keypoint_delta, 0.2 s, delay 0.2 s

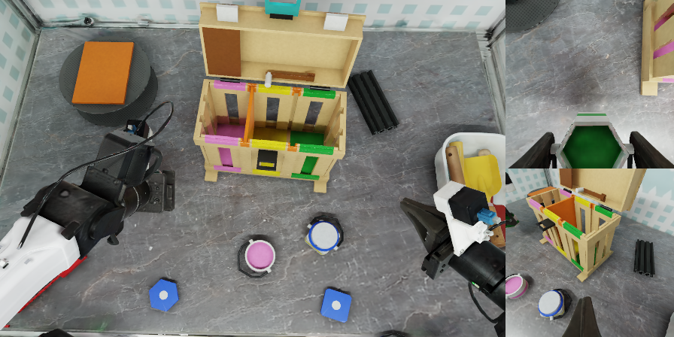R 231 520 120, -54 40 74, 80 -2 60, 0. L -197 633 193, 1 90 44, 100 2 -7, 71. Camera 729, -1 94 33, 100 1 0

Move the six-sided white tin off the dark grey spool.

R500500500500500500500500500 L536519462505489513517492520
